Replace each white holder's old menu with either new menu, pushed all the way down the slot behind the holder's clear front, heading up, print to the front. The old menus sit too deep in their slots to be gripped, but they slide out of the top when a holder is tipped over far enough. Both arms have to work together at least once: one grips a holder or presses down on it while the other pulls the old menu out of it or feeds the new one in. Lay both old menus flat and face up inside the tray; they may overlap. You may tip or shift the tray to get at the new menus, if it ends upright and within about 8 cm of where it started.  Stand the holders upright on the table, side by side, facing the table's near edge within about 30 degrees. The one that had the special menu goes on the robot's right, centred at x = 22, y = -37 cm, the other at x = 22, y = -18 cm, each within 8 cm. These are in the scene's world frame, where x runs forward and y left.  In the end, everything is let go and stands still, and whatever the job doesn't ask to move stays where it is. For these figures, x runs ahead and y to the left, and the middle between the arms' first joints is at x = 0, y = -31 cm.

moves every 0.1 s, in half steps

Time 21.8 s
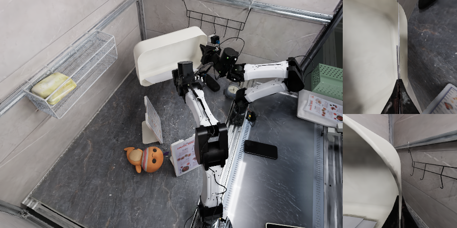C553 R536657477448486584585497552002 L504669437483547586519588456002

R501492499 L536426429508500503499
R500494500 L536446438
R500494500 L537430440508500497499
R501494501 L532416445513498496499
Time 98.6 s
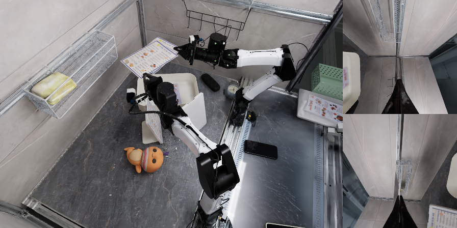C553 R500642449404494527496600506001 L467643407450497587498400495000

L499506501
L499506501
L499504501
L499504501
L499504501
L499504501
L499504501
L499504501
L499504501
L499504501
L499504501
L499504501
L499504501
L499504501
L499504501
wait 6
L497484494
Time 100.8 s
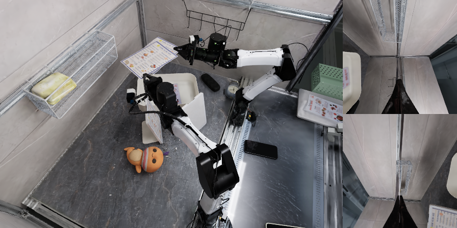C553 R500642449404494527496600506001 L467644407450497587498400496000

L496468490
R504496499506494497500 L490442473504496504500
R508492494514490497500 L481416456510492510500
R508492491514488497500 L486416455513494513500
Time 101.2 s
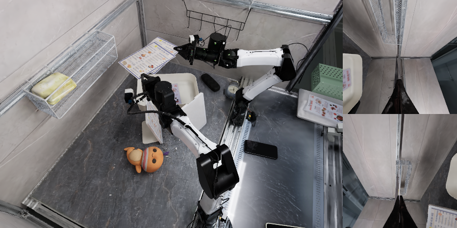C553 R501642450404494526496600508001 L464643406448499585498400498000

R513486484523482497500 L487404439518490518500
R517482477528476497500 L487394428521486524500
R518482476530474496500 L487396425523484525500
R520478472533472498500 L483402415523480525500
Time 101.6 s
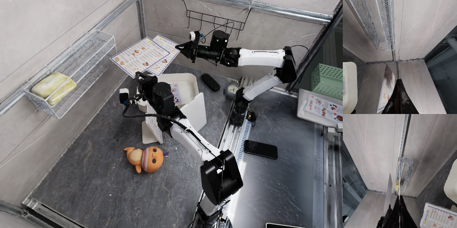C553 R502640449402492519496598517001 L461634399444491583505400493000

R521476467535470498500 L478416411521478524500
R520472466534470500500 L478430414520478523500
R521466465535470501500 L478430411521476524500
R522456463537470505500 L481426405521476524500
